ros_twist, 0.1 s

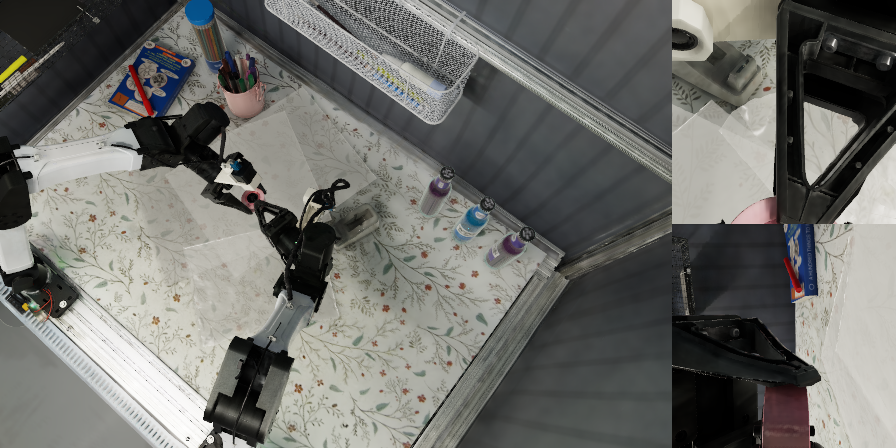R 413 -18 139, 18 97 -18, -3 -18 -98, 17. L 416 11 135, 10 -80 -59, -98 -17 5, 47. Camera 244 -343 1120, 23 18 -96, 62 -78 0

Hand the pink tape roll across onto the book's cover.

right_twist: {linear: {x: 0.000, y: 0.000, z: 0.000}, angular: {x: 0.00, y: 0.00, z: 0.00}}
right_gripper: {position: 0.050}
left_twist: {linear: {x: 0.006, y: 0.004, z: -0.007}, angular: {x: 0.04, y: -0.07, z: -0.01}}
left_gripper: {position: 0.003}
